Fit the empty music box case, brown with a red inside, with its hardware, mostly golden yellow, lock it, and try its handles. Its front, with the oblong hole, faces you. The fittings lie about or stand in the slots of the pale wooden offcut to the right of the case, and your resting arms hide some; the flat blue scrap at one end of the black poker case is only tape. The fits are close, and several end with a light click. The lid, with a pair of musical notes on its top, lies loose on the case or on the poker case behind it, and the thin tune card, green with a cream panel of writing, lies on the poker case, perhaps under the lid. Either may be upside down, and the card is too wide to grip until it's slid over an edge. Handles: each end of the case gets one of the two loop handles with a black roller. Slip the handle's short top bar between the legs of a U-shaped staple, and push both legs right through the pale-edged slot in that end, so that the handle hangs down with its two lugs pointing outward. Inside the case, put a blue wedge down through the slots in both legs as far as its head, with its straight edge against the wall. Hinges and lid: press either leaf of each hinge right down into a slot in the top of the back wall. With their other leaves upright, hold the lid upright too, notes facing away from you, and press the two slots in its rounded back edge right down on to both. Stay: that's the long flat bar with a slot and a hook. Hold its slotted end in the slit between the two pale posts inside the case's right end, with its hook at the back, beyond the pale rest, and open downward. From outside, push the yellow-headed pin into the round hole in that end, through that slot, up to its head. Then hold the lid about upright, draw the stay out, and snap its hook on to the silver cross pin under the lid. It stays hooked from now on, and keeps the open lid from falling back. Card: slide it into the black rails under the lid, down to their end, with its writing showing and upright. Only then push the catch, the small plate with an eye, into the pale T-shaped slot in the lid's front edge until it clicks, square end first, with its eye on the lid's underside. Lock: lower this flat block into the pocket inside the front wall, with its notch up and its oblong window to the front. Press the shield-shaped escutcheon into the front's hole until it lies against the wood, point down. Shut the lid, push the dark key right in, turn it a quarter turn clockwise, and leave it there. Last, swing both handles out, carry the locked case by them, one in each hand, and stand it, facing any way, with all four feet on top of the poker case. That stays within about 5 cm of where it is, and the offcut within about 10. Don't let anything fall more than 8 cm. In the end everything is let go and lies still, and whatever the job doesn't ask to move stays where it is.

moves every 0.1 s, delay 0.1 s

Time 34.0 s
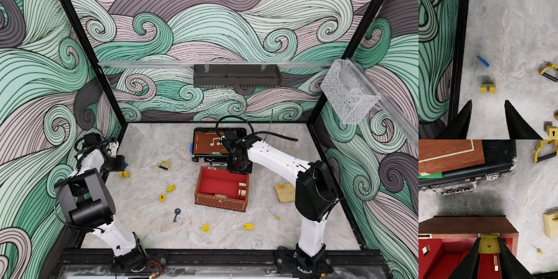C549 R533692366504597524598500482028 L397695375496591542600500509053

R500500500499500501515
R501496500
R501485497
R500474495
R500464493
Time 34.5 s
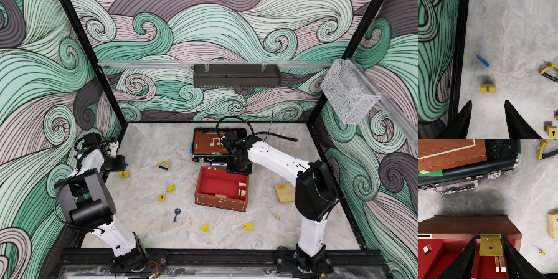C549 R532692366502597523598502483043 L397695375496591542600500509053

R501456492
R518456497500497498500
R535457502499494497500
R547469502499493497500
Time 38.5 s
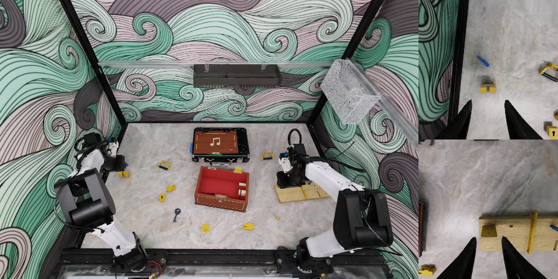C549 R584704357497597524599501510043 L397695375496591542600500509053

hold
R499506501502500500500
R499510501504500500500
R499514501505500500500
R499515500504501500500
R499513502504501500500
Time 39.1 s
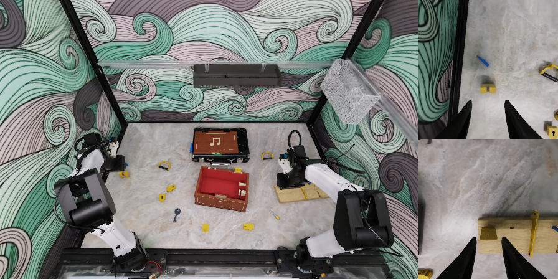C549 R584706357497597526599500510043 L397695375496591542600500509053

R499511503504501500500
R499513502
R498514500
R498513500
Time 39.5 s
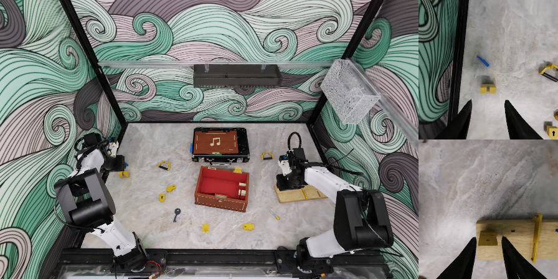C549 R584708357498596529599499510043 L397695375496591542600500509053

R498511499
R498509499
R498509498
R498510497
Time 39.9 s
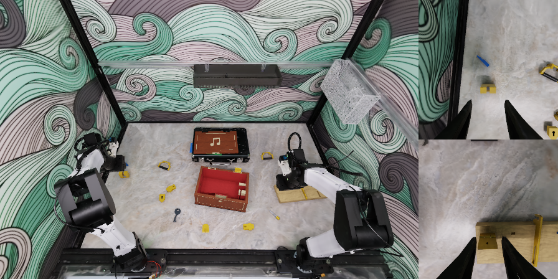C549 R584708358498595531599499510043 L397695375496591542600500509053

R498510497
R498509497
R499505498
hold
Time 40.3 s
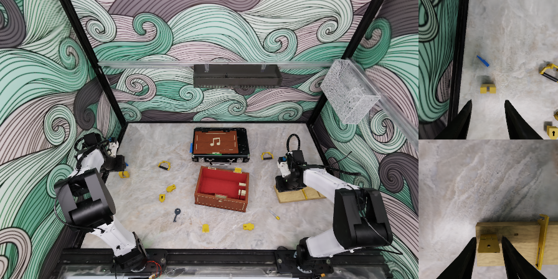C549 R584711357498595530599499510043 L397695375496591542600500509053

hold
hold
R500500499500500500460
R500500499499500500460
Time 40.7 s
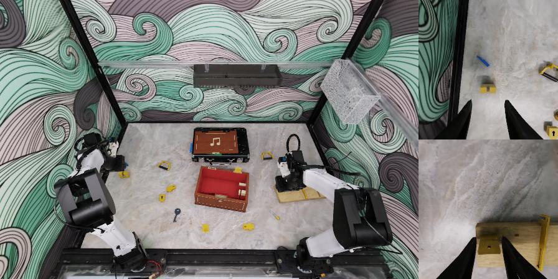C549 R584711357498595530600499510035 L397695375496591542600500509053

R500500499500500500474
R500500500500500500473
R500500500500500500473
R500492500
R500485500
R500478499
R500471500
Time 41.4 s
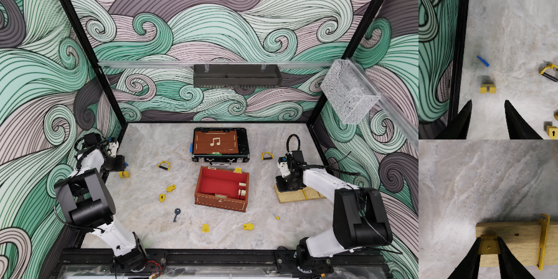C549 R584710357498596529600499510028 L397695375496591542600500509053

R500475501
R500482501
R500490500
R500491500
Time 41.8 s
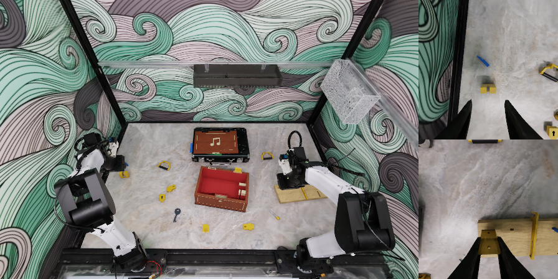C549 R584706357498596529600499510028 L397695375496591542600500509053

R500491502
R500490503
R500491504
R500492504
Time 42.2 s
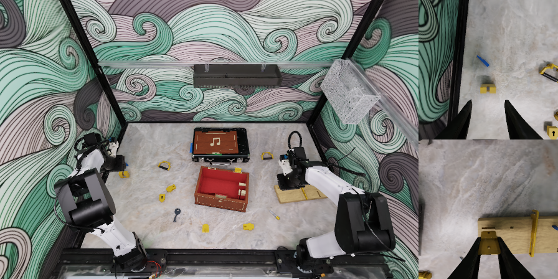C549 R584705356498596528600499510028 L397695375496591542600500509053

R500496502
hold
hold
hold
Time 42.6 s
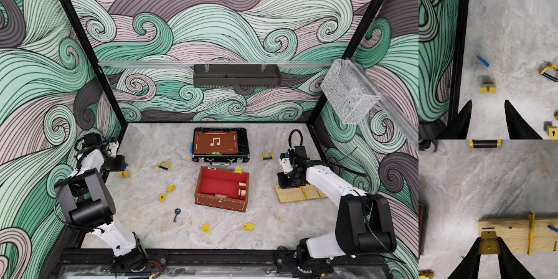C549 R584703357498595530600499510028 L397695375496591542600500509053

hold
R497493513499502500490
R494486526498504500490
R493486530498504500490
R484491524497505500490
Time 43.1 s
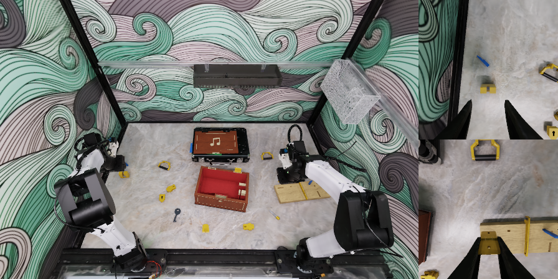C549 R583699363498595531600499508028 L397695375496591542600500509053

R477496515494506500490
R469495515494506499490
R466495516495507499490
R467496513495507499490
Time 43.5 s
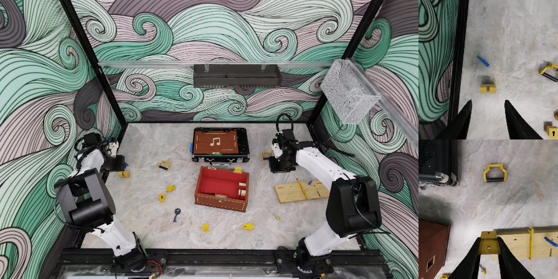C549 R574694372498595531600500506028 L397695375496591542600500509053

R467498511495508499490
R480502505495507498490
R479503504496507498490
R476502504496507497490
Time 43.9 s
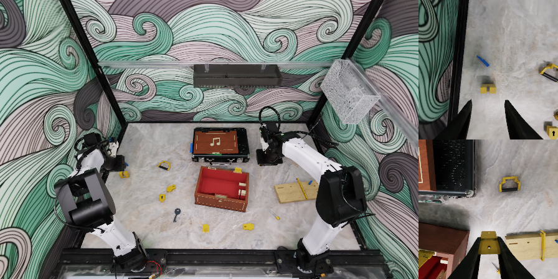C549 R562690377499595530600501502028 L397695375496591542600500509053

R467500508497506498490
R476502506497505498490
R477504504497506498490
R476503503496506497490
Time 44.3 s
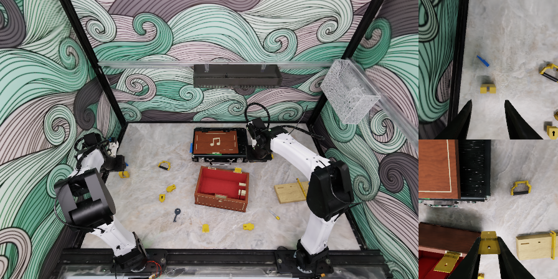C549 R551687379499595530600501500028 L397695375496591542600500509053

R468501506497506497490
R475504503497504497490
R477506500497505496490
R476506500496506496490
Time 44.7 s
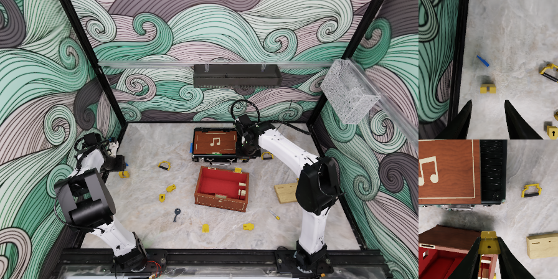C549 R540685381499595530600502498028 L397695375496591542600500509053

R468503504497507496490
R476506501497505496490
R478507497497505496490
R478507495497506495490
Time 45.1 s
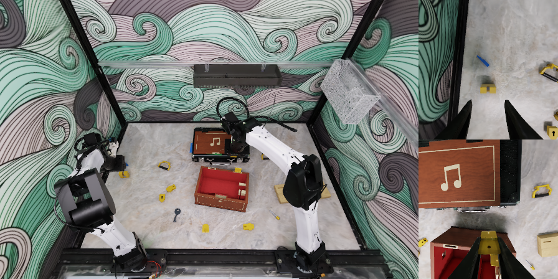C549 R529682383500595530600502495028 L397695375496591542600500509053

R469505498498507495490
R477508498498505495490
R478510492497505495490
R480510489497506494490
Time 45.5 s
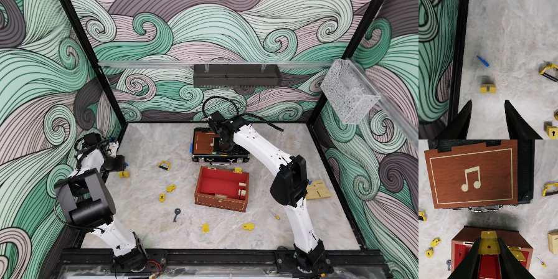C549 R517680383500595532600503492028 L397695375496591542600500509053

R474506491499507495490
R482510492499506494490
R489513484498506494490
R497514482497506493490
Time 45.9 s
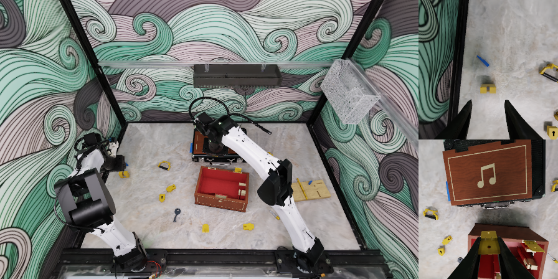C549 R507678380500594533599504489028 L397695375496591542600500509053

R496512484499506494490
R497511489500506495490
R498515492498504493490
R501517495496504491490
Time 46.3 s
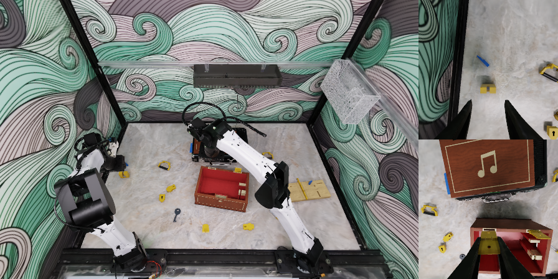C549 R504678375503595532599502485028 L397695375496591542600500509053

R504520497495504490490
R507525494494503488490
R513528488493501487490
R512522490494501489490
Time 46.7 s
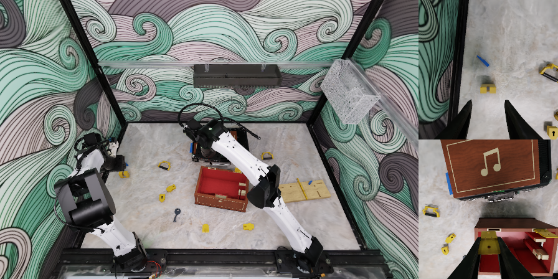C549 R502680375505595531598501483028 L397695375496591542600500509053

R510519495496500491490
R508512499498501493490
R507512499498501494490
R507511499498501494490
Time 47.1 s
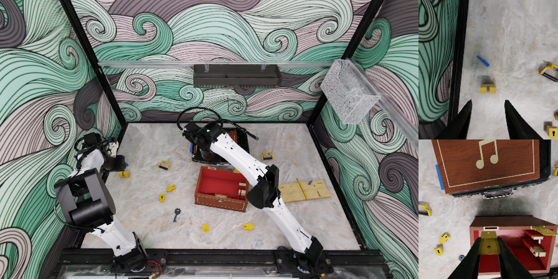C549 R503682373508595529598497483028 L397695375496591542600500509053

R507512499498500493490
R507512498498500493490
R507510498498500494490
R506506497498500496490
